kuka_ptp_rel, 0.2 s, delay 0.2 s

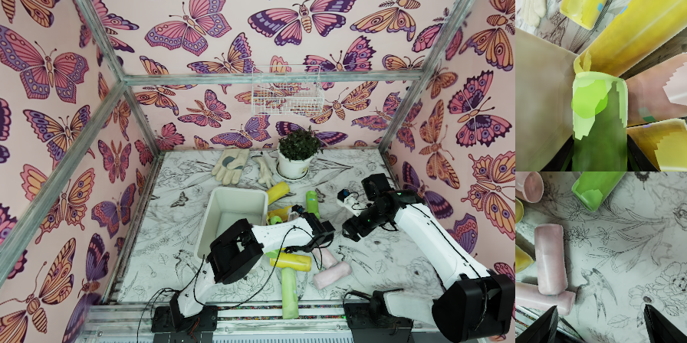R joints 7 73 60 -65 -6 -28, 241 -254 141, 19 15 -97, 59 -81 -1, 79. L joints -66 128 100 -76 -39 -50, 253 8 66, 49 44 -76, -19 -80 -58, 42. Camera -118 72 883, 63 0 -77, -1 -100 -1

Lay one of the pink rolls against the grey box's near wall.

R: PTP_REL {A1 2.13, A2 -0.68, A3 -1.36, A4 0.86, A5 0.47, A6 2.47}
R: GRIP(78.1)
L: PTP_REL {A1 -0.03, A2 -4.92, A3 3.45, A4 -2.58, A5 -0.15, A6 -0.15}
L: GRIP(20.2)
